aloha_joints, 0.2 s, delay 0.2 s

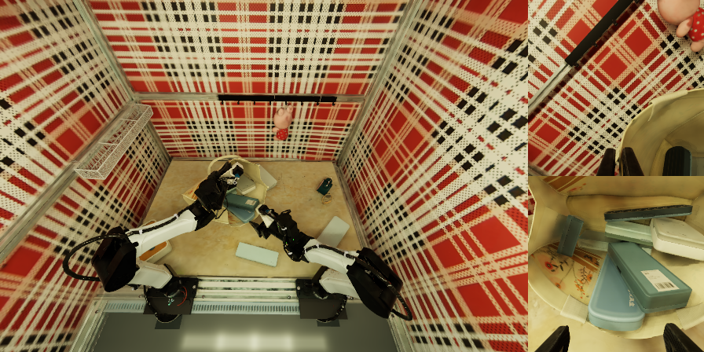R joints 45 68 22 28 -6 -3, 250 -39 155, 61 73 -32, 77 -64 1, 66. L joints -40 83 53 35 -33 48, 397 86 338, 99 -14 7, -5 -71 -71, 5. Camera -121 -65 895, 64 0 -77, 1 -100 1
[-0.705, 1.443, 0.926, 0.617, -0.582, 0.843, 0.05, 0.783, 1.195, 0.380, 0.496, -0.106, -0.055, 0.75]

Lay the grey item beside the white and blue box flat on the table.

[-0.714, 1.446, 0.919, 0.604, -0.565, 0.836, 0.00, 0.781, 1.192, 0.381, 0.579, -0.047, -0.070, 0.76]
